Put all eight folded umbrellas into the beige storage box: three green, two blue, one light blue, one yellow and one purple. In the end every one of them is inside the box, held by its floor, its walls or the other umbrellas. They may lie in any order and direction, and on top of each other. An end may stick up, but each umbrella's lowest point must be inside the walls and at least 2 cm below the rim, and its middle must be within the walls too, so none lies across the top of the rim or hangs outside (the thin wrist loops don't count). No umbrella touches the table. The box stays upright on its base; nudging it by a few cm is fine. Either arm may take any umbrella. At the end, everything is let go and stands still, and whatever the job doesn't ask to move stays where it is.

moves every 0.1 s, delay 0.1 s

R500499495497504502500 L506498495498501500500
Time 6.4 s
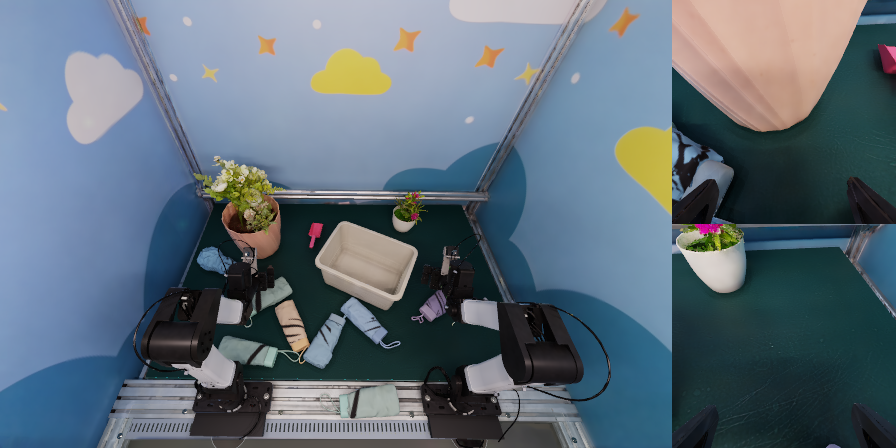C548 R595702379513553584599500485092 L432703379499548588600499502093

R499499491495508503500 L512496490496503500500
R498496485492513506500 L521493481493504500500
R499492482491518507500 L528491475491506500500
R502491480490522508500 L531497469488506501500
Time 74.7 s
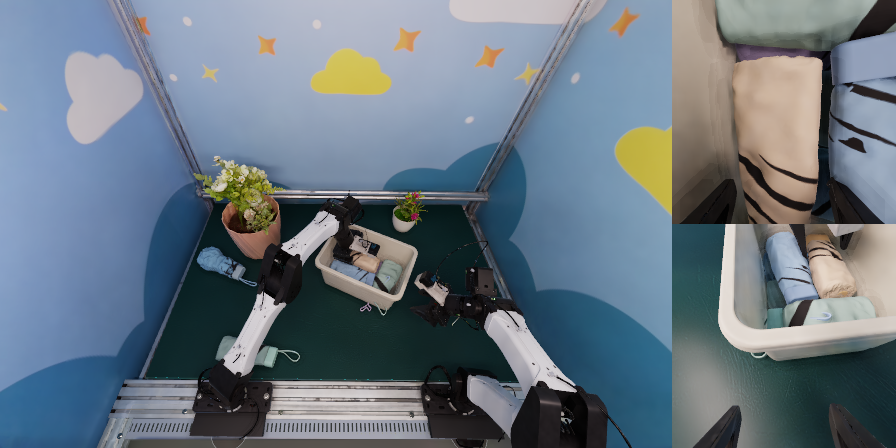C548 R562691346436565541556503583060 L516696391535594502463516408072

L477429471494494493500
L470440469492493494500
L467450469491493494500
L468463467490494495500
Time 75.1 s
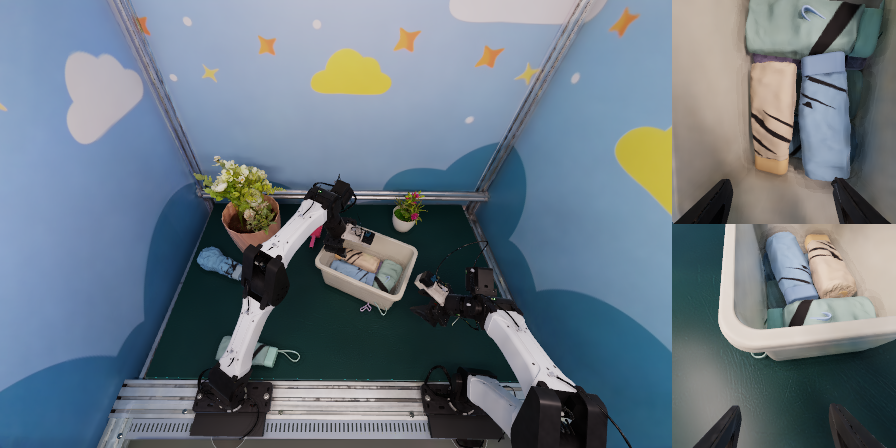C548 R562691346436565541556503583060 L506677385536593504469516406073

L472470467491496495500
L474479466492496495500
L474485465492497495500
L474487466493498494500
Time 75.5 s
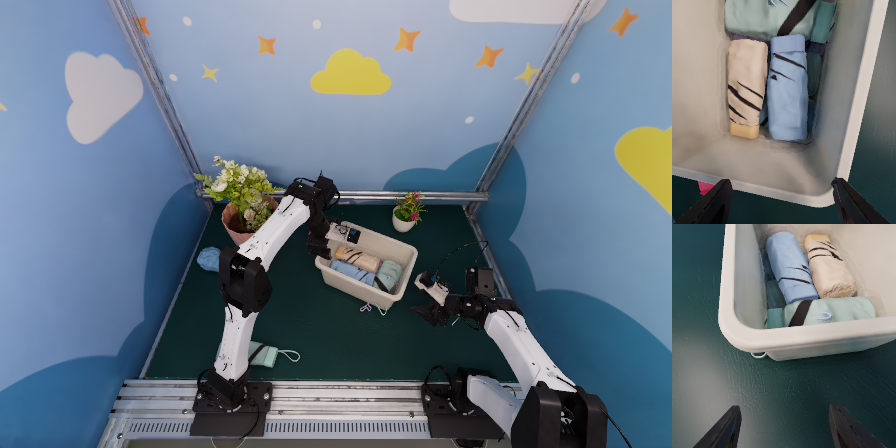C548 R562691346436565541556503583060 L493671375532595500473509404073

L475490469495498494500
L476494469495499494500
L478498470496499494500
L479501472497499494500
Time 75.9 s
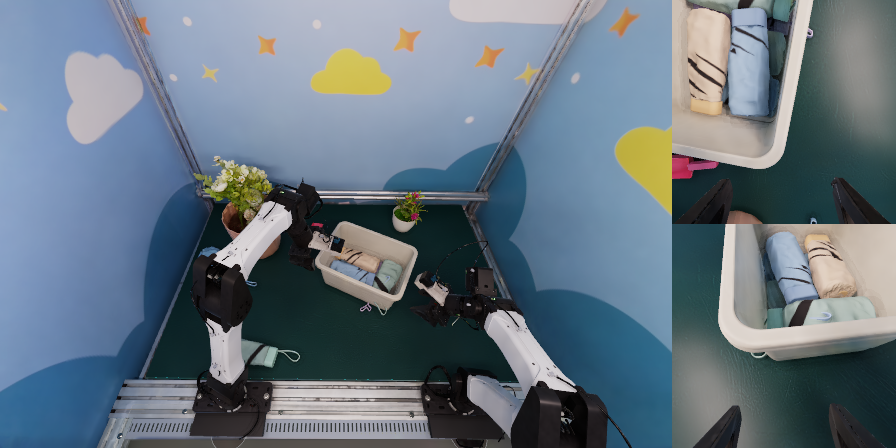C548 R562691346436565541556503583060 L483671367530595496477504403073

L479504473497499494500
L480505474498500494500
L481508475498500494500
L481510474498500494500
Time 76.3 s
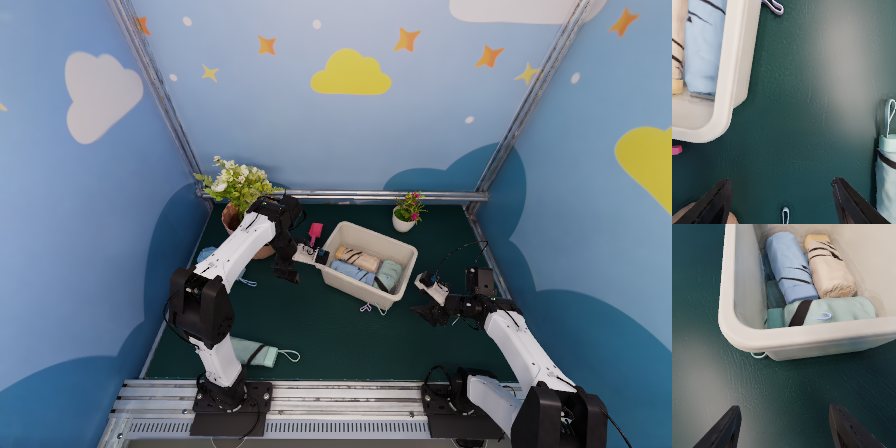C548 R562691346436565541556503583060 L471675356528596493479499402073

L481511475498500494500
L481512475498499495500
L481513475499499495500
L481514475499499495500
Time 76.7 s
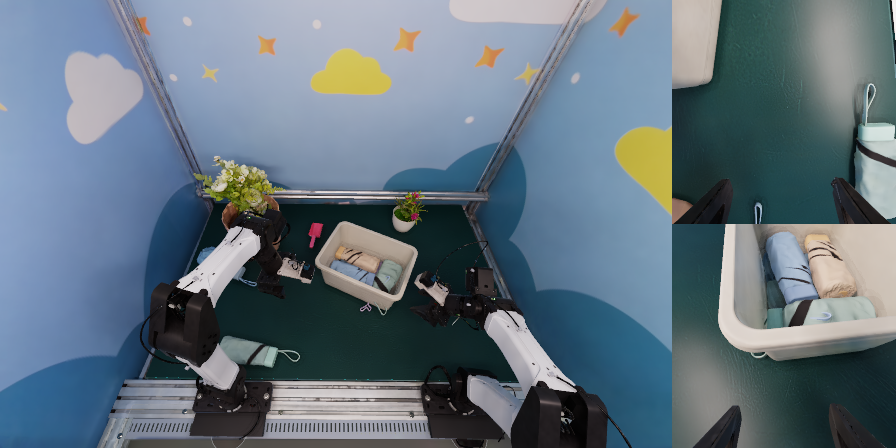C548 R562691346436565541556503583060 L462679348527596491481496402073

L480515476499499496500
L480515477499500496500
L481516476498500497500
L481517475498500497500
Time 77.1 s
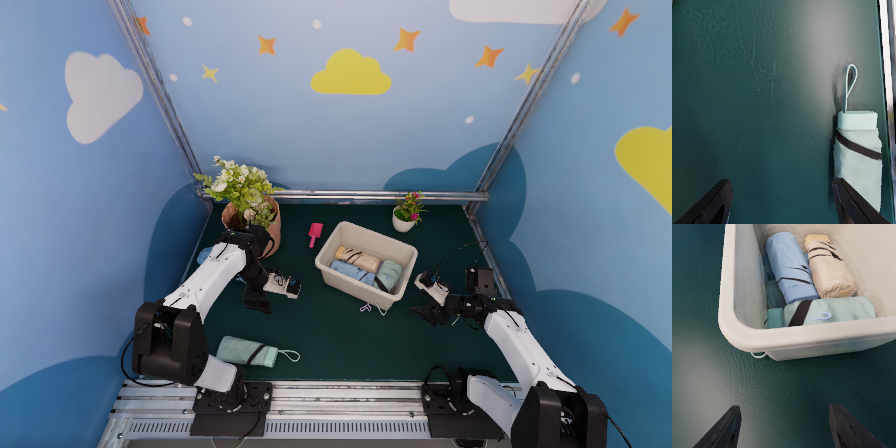C548 R562691346436565541556503583060 L452686338525596489484492402073

L480518475498500497500
L480518475499499497500
L480517475499499497500
L483516477499500497500
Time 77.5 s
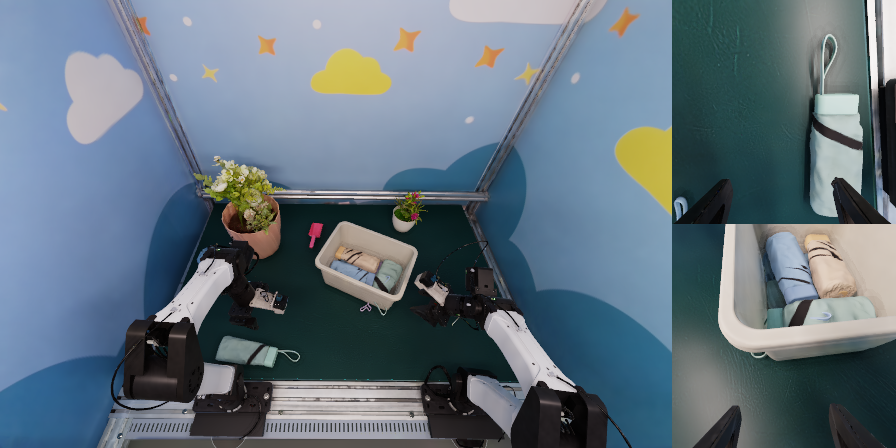C548 R562691346436565541556503583060 L442693329523596486487489401073

L486514481499500497500
L490512484500501497500
L496507490500501496500
L498505491500501496500
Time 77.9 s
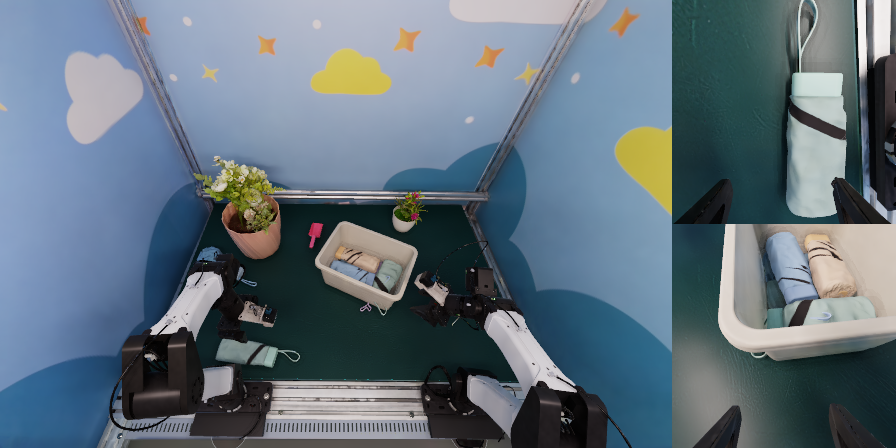C548 R562691346436565541556503583060 L436697323521597485488488401073

L500504493500500496500
L500505491500499495500
L501504492500499495500
L501504493500499495500
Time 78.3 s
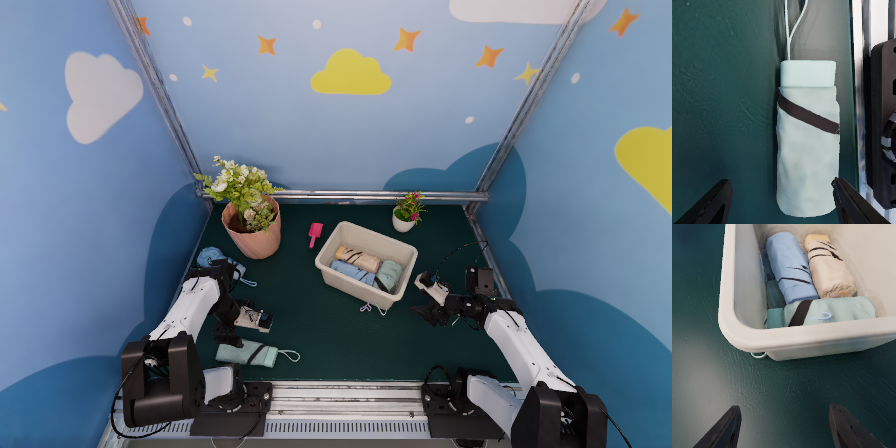C548 R562691346436565541556503583060 L434699321520597485488487401073

L502504494500500495500
L502504494499500495500
L503503495500500495500
L505501496500499495500
